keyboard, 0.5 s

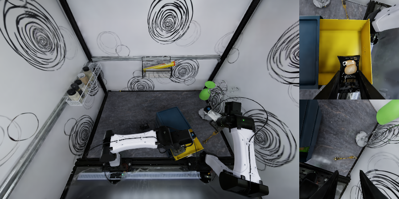R 429 625 333, 12 88 46, 76 -38 52, 49. L 174 651 191, 46 88 15, 33 -1 -95, 42. Camera 893, 0 76 65, 100 0 0

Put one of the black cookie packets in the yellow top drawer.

L> d21 f3 w9 i1 x2
